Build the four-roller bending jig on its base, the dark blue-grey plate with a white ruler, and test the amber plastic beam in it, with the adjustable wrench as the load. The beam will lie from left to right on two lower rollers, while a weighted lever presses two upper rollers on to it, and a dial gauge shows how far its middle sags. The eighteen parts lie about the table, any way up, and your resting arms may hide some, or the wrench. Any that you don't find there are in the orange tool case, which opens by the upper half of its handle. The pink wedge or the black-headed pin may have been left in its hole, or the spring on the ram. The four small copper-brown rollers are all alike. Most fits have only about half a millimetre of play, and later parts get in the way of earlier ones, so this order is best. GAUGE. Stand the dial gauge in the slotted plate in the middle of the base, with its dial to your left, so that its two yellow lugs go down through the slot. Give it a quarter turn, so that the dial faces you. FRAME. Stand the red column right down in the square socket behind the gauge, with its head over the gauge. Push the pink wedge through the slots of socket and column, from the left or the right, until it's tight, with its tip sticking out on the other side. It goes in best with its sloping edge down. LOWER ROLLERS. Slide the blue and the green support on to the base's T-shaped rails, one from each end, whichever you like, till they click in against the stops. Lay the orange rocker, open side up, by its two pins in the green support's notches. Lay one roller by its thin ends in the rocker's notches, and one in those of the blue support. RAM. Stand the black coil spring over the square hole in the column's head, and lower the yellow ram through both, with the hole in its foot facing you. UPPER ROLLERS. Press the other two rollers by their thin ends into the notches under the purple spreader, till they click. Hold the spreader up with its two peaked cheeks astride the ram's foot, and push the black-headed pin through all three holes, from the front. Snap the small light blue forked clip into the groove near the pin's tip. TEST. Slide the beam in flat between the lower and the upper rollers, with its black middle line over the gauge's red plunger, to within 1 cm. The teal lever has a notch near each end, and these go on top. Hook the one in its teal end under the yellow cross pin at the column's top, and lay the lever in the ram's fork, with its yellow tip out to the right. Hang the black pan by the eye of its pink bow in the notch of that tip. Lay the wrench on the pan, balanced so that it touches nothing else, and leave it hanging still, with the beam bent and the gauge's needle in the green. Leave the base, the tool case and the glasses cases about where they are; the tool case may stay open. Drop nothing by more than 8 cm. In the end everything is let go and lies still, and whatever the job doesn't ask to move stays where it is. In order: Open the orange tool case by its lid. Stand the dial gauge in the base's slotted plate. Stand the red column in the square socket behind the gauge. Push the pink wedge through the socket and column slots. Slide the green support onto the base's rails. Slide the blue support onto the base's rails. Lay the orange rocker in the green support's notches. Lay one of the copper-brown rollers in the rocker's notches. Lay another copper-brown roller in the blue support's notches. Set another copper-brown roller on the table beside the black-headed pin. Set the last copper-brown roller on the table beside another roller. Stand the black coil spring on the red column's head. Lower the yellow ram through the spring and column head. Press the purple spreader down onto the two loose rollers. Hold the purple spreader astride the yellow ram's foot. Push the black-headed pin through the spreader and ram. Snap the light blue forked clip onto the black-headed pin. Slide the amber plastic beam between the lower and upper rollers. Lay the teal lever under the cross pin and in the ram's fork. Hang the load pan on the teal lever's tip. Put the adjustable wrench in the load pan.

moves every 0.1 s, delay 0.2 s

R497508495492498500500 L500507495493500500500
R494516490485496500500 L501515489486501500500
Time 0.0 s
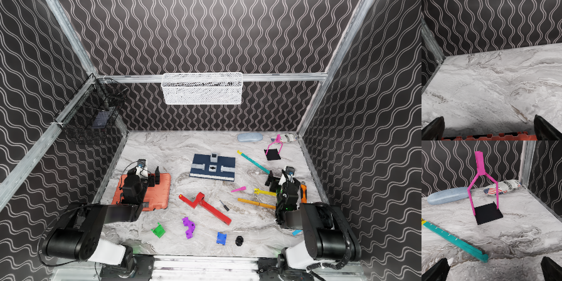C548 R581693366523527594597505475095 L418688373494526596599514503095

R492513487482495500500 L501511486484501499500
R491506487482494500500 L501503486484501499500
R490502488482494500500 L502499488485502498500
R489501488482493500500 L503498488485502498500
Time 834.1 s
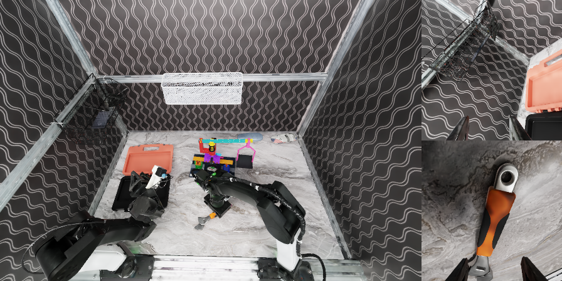C548 R503708325498599489576494435054 L420663350444491582543582538044

R501489504498470511500
R501489503499470511500
R501489503499470512500
R501489503499470512500
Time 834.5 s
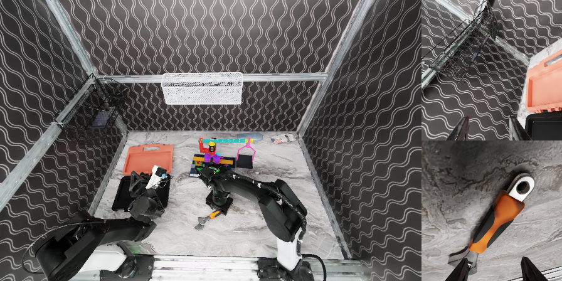C548 R505707325495599484589498454054 L420663350444491582543582538044

R501489503499470513500
R501490503500470513500
R501490503501470514500
R500490503501471514500
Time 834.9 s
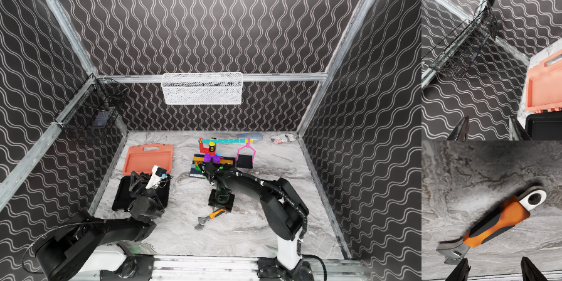C548 R506707326491597480598505479054 L420663350444491582543582538044

R501491503501471515500
R501491503501471515500
R501492503502471516500
R500492502502471516500
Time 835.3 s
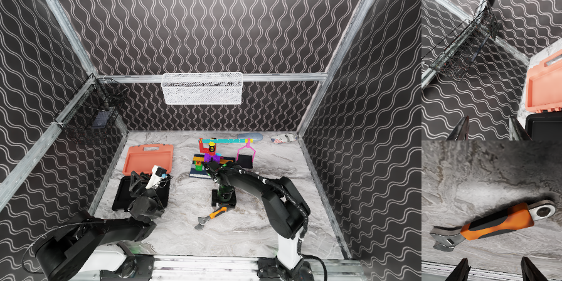C548 R507706327486596476599516504054 L420663350444491582543582538044

R500493502503471517500
R500493501503472517500
R501494501503472517500
R501494500503472517500
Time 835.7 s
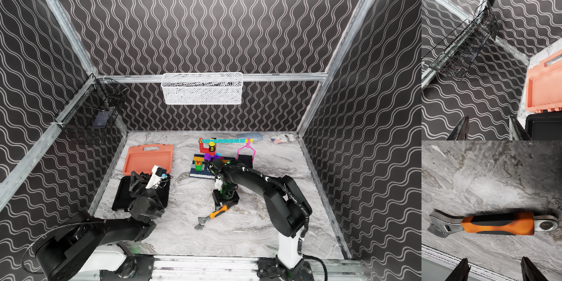C548 R508705328480594473592528529054 L420663350444491582543582538044

R501495499504472518500
R501496499504473518500
R501497499504473518500
R500496500505474519500
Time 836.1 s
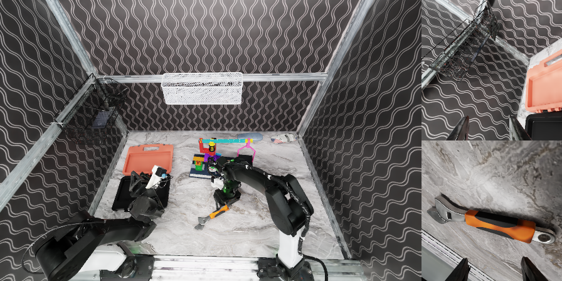C548 R509705329474592470575539553054 L420663350444491582543582538044

R500497500506474520500
R500497500506474520500
R499497501507474520500
R498497502508474521500
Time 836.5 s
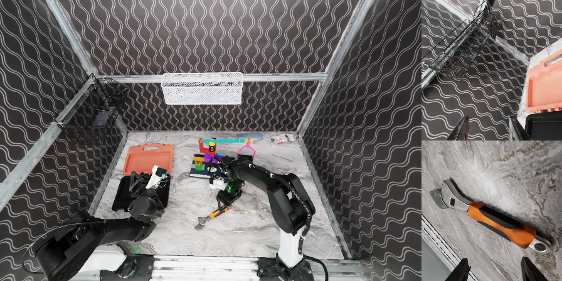C548 R510705329469589467558545568054 L420663350444491582543582538044

R498498502509475521500
R499499502509475521500
R498499503510476522500
R497498503510476522500
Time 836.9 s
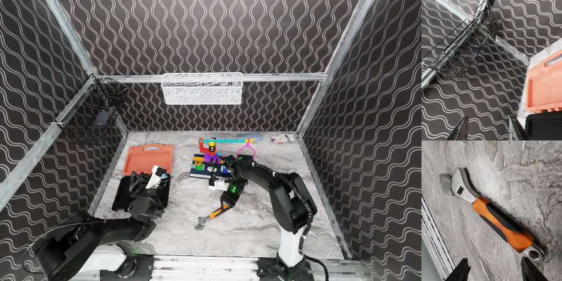C548 R511705330464586465534547582054 L420663350444491582543582538044

R497499503510476522500
R497500503511477522500
R498501503511477522500
R499502502511478522500
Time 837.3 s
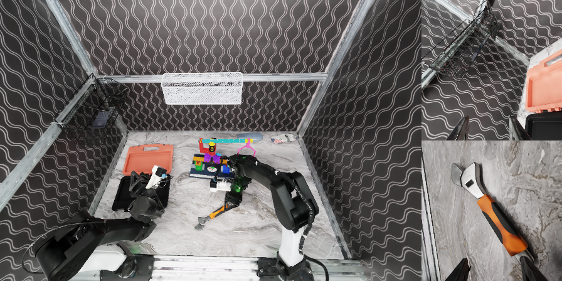C548 R511704332457583465508542590054 L420663350444491582543582538044

R498502503512478522500
R498503502512478522500
R498504502512479522500
R498505502512480521500
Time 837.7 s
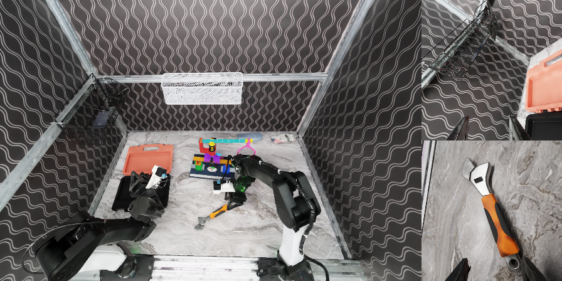C548 R512704333450579465480528594054 L420663350444491582543582538044

R499505502512481520500
R498505502512483519500
R498505502511485518500
R499505501509487516500
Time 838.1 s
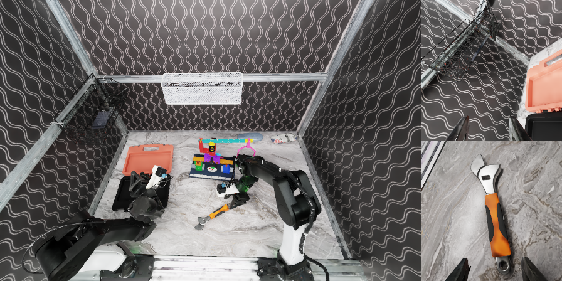C548 R513705334445576466463515592054 L420663350444491582543582538044

R498505500506491513500
R498505499503494510500
R498503498501497508500
R498503499500498506500
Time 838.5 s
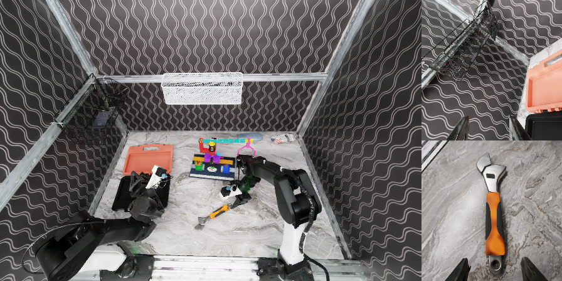C548 R514705334442574466452503588054 L420663350444491582543582538044

R498502498499499505500
R497502498498500505500
R497502498498500505500
R497502498498500504500
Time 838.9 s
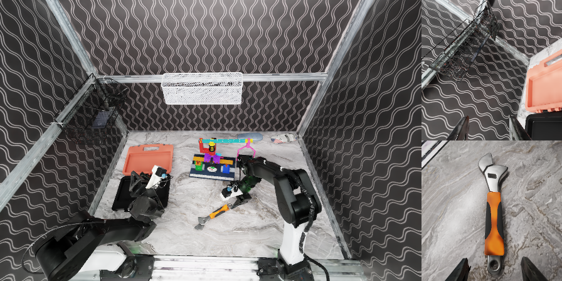C548 R514706334441574466451501587054 L420663350444491582543582538044

R498502498498500503500
R499501499
hold
hold
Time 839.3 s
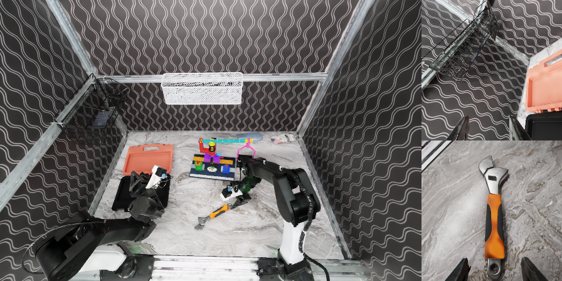C548 R513706334439571465451501587054 L420663350444491582543582538044

hold
hold
hold
R498503500502501500500
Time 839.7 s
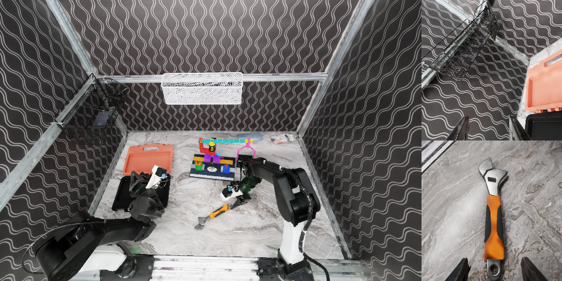C548 R513706334438571465451500587054 L420663350444491582543582538044

R496505501504501500500
R496505501504501500500
R495503504505502501500
R494502503505502501500
R494501501504501500500
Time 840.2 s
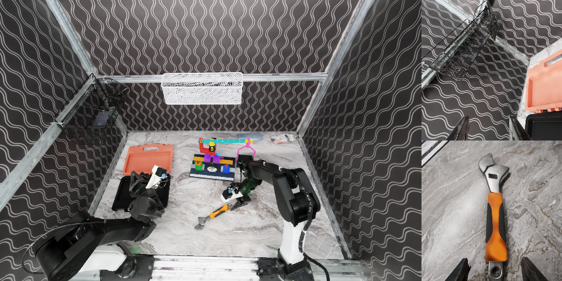C548 R513709334438571467452499588054 L420663350444491582543582538044

R493500500503501500500
R493499500
R494500499
R493501500
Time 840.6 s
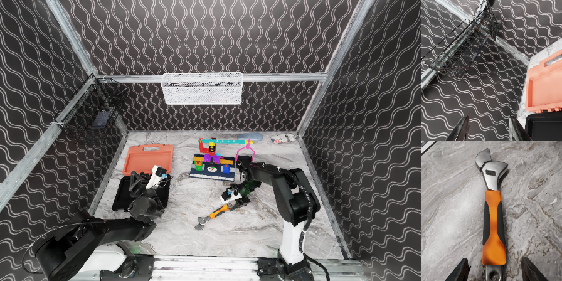C548 R512711333438571468452498588054 L420663350444491582543582538044

R493501501
R493501501
R493502500
R493504500
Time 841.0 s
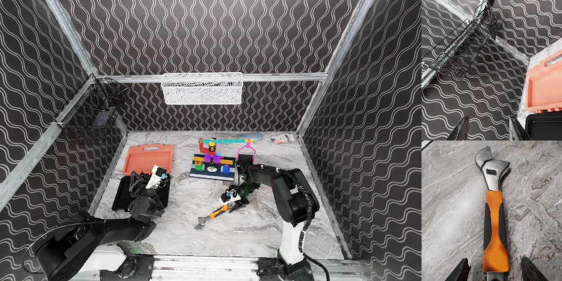C548 R511713333438572469452497588054 L420663350444491582543582538044

R493504500
R493505500
R493506499
R494506498
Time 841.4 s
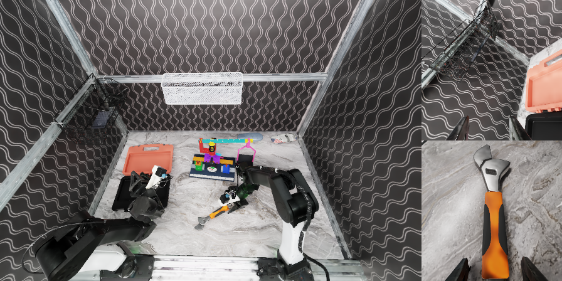C548 R510714332437572470452496588054 L420663350444491582543582538044

R494507498
R494506498499500500500
R495505498
R495502499
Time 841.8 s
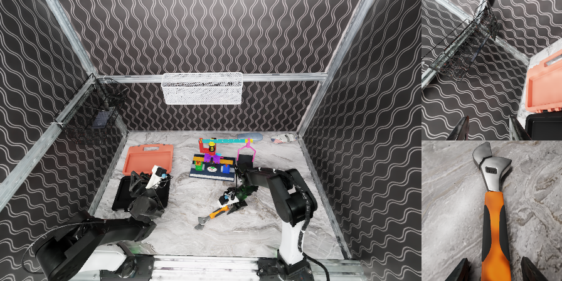C548 R509716332437572469452496588054 L420663350444491582543582538044

R496502499
R497502500
R497502500
R497502500
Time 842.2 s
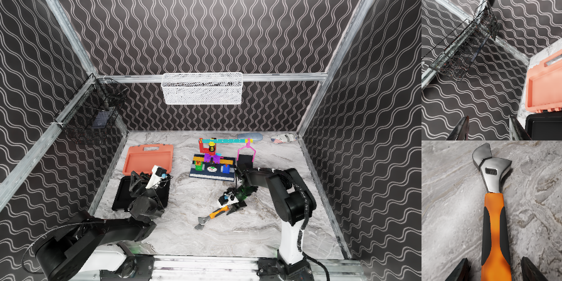C548 R509716331437571469453496588054 L420663350444491582543582538044

R498502500
R499502500
R500502501
R501502501
R501502501
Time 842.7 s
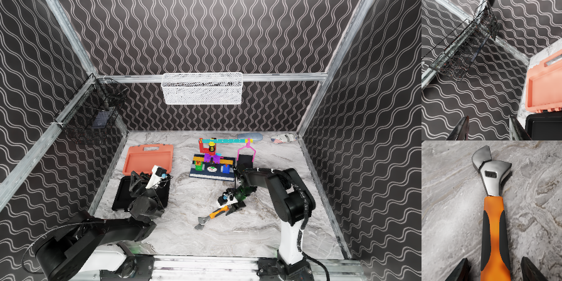C548 R508716331437570468453497588054 L420663350444491582543582538044

R501502501
R501501501
R501502501
R501501501
R501501501
R501501501
R501501501
R501501501501500499460
R501501501501500499460
R501501502502500499464
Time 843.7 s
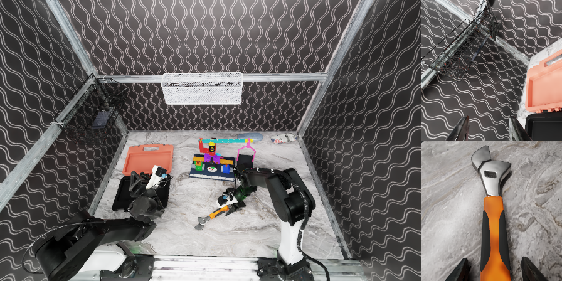C548 R508716331437571468453498588037 L420663350444491582543582538044

R501501502502500500475
R501501502502500500475
R501501502502500500475
R501501502
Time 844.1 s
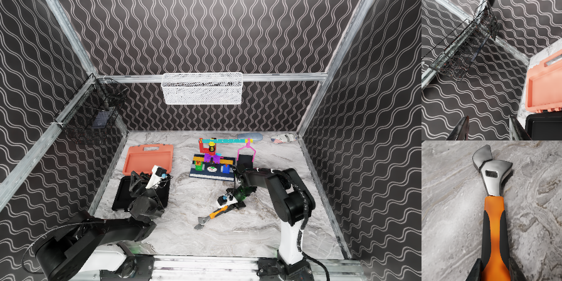C548 R508717331437571468453498588026 L420663350444491582543582538044

R501501502
R501501502
R501501502
R501501502
R501501502
R501501502
R501501502
R501496501501500499490
R502492500
R502483502500503499490
R502473504500505499490
R503466506500512500490
R504460507500518501490
R504458506499524503490
R503458505498528506490
R502460506498530507490
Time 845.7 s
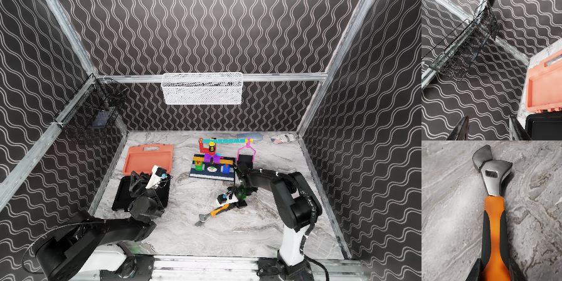C548 R510712332439576477463498593026 L420663350444491582543582538044

R502461507498530508490
R501461508499530509490
R501462509500529509490
R501463509501529509490
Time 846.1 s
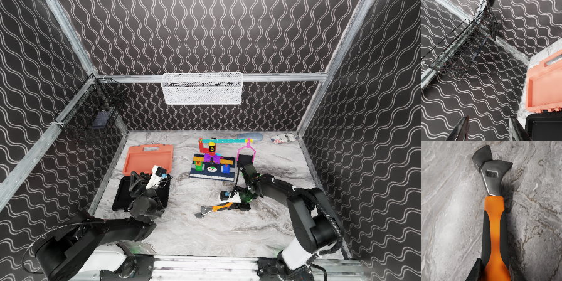C548 R514706332436577494490499600026 L420663350444491582543582538044

R501463509501529509490
R501464509502529509490
R501464510503529509490
R500464510504528510490
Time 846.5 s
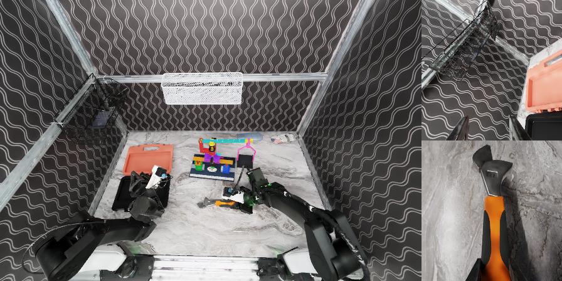C548 R518701332438578513520499598026 L420663350444491582543582538044

R501465511504528510490
R502465512505529509490
R502465513506529509490
R503465513507529509490
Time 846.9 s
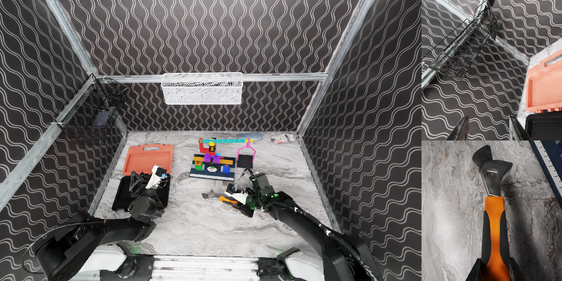C548 R521697332445578529546499589026 L420663350444491582543582538044

R504465513507529509490
R505465513507530509490
R505466513507530509490
R507467512507530508490
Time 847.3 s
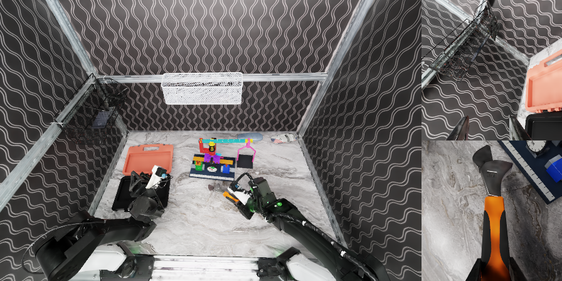C548 R524692332457578546570497571026 L420663350444491582543582538044

R508468512508531508490
R508467512508531509490
R508464513509531509490
R508462514510532510490
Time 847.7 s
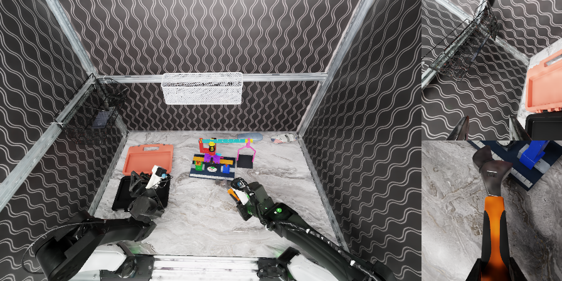C548 R527692331470579554584495554026 L420663350444491582543582538044

R507459515511532510490
R506458516512532511490
R506461515511532510490
R507465514510531509490
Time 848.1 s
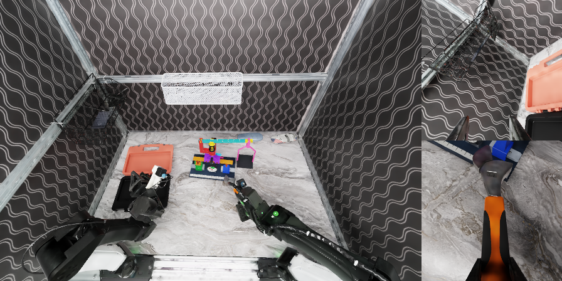C548 R530689331486578561595493530026 L420663350444491582543582538044

R507468512510530509490
R506469513510527509490
R505471513510524509490
R503473516510519508490
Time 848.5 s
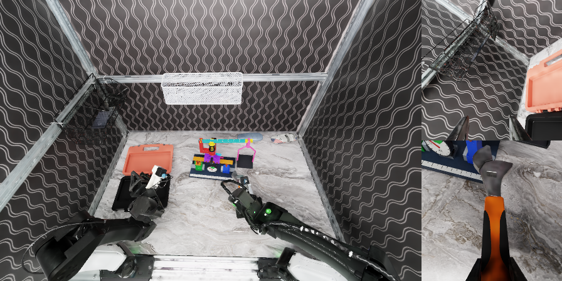C548 R532687331501577564600493507026 L420663350444491582543582538044

R502474517510514507490
R500475517510510507490
R500476518509508506490
R500477518509506506490
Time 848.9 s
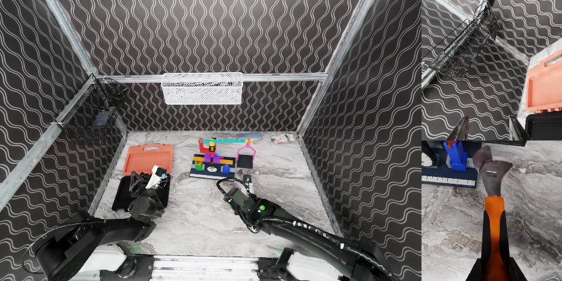C548 R533687332509576564600493494026 L420663350444491582543582538044

R499476517509505506490
R498475516509504506490
R496475515510503507490
R495475515510503507490
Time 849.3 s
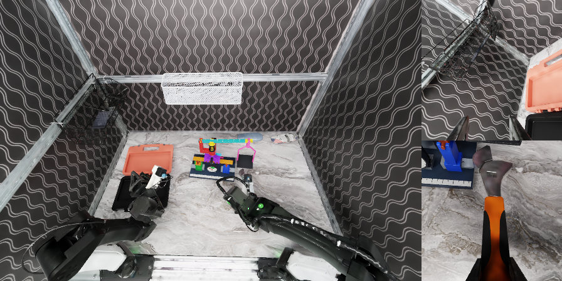C548 R534687333511577563599493492026 L420663350444491582543582538044

R495475514510503507490
R496475514509503506490
R497476513509503506490
R498480510508502505490
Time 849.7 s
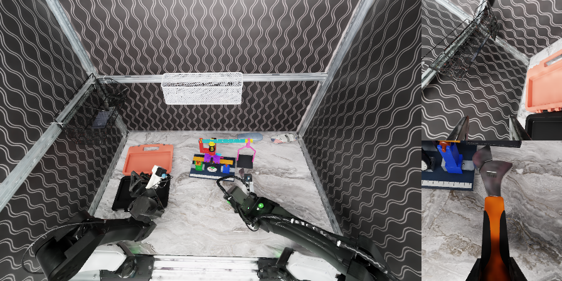C548 R534686334510576564599495491026 L420663350444491582543582538044

R499486507506502503490
R499492504503501501490
R500496502
hold
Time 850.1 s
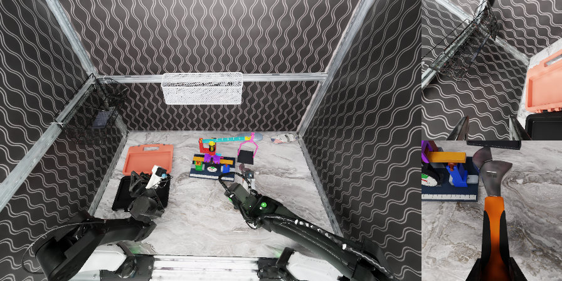C548 R533681337508572569599499489026 L420663350444491582543582538044

hold
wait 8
L508504502499502498500
L516509504497504497500
L529509508496508493500
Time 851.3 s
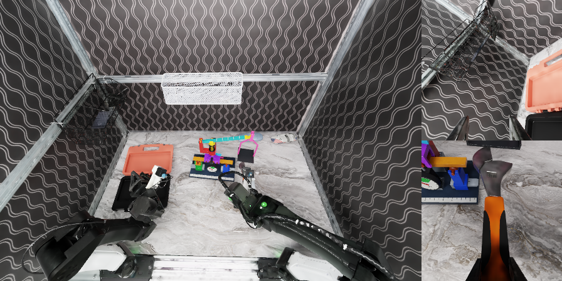C548 R533681337508572569599499489026 L420663350444491582543582538044

L539506511497512489500
L536504510498511489500
L533505510497510490500
L532507509497510491500
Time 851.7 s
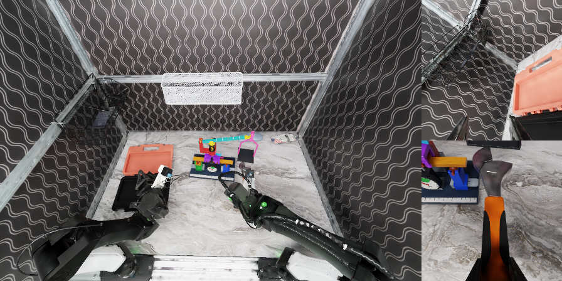C548 R533681337508572569599499489026 L429663352452497588553578532044

L534504510498511490500
L535502509499511489500
L535501510499511489500
L536501510498511490500
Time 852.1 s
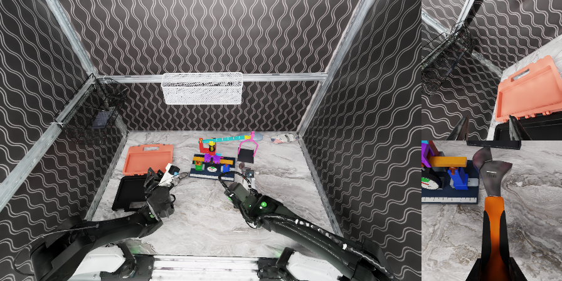C548 R533681337508572569599499489026 L439664355461502592563574525044

L536502510498511490500
L537502510498512490500
L541502510498513489500
L546501511498514488500
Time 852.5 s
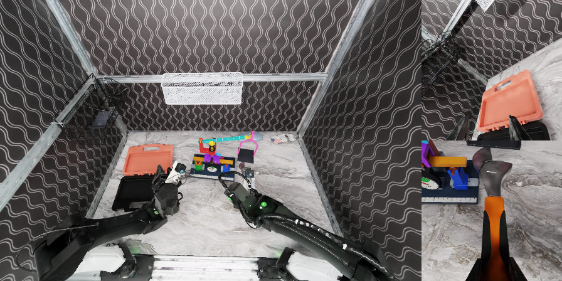C548 R533681337508572569599499489026 L450663358473507596573566515044

L547500512499514488500
L548500512499515487500
L549500512498515487500
L548498511498515487500
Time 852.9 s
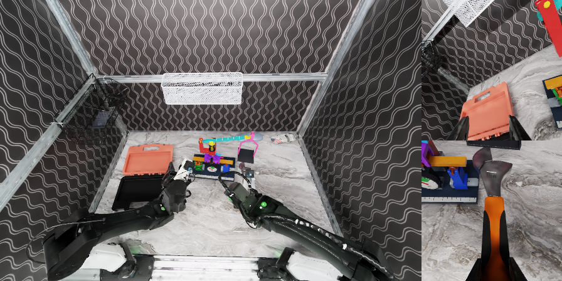C548 R533681337508572569599499489026 L462663361486510599581559505044

L550497511498515486500
L550498510498516486500
L549500510498515487500
L550499510498516487500
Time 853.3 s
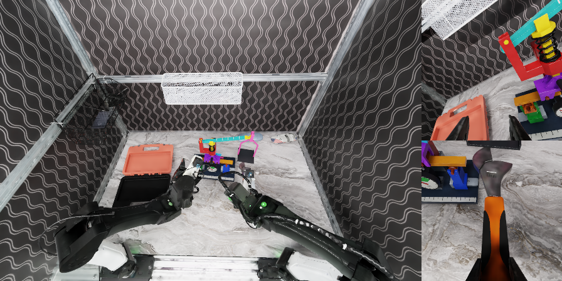C548 R533681337508572569599499489026 L475663365501513599587548493044

L551498510499516486500
L549497509499515486500
L551495509499516485500
L552493510500516484500
